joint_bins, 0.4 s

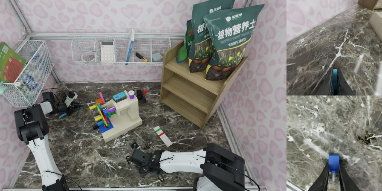R joints 67 85 39 -24 12 29, 143 -50 15, 31 22 -93, 59 -81 0, 23. L joints 22 137 94 -21 55 61, 523 365 18, 54 -67 -51, -78 -62 -2, 7. Camera -122 -55 879, 64 0 -77, -1 -100 -1

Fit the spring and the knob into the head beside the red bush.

128 128 130 126 126 128 0 128 127 126 132 128 126 0
